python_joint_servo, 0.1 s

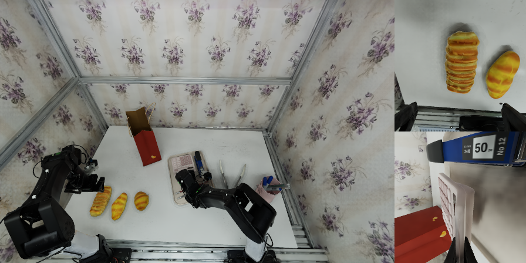R joints 47 105 52 15 28 111, 357 -12 77, 81 22 -54, -52 -13 -84, 8. L joints 24 88 72 -75 0 22, 233 407 129, -2 0 -100, 4 -100 0, 94. Camera -87 -67 873, 68 0 -73, 1 -100 1
right.servo_j([0.822, 1.839, 0.902, 0.258, 0.483, 1.933])
right.gripper.move(0.008)
left.servo_j([0.414, 1.536, 1.255, -1.307, 0.004, 0.392])
left.gripper.move(0.094)

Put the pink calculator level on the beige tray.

right.servo_j([0.819, 1.927, 0.869, 0.339, 0.472, 1.927])
right.gripper.move(0.000)
left.gripper.move(0.095)
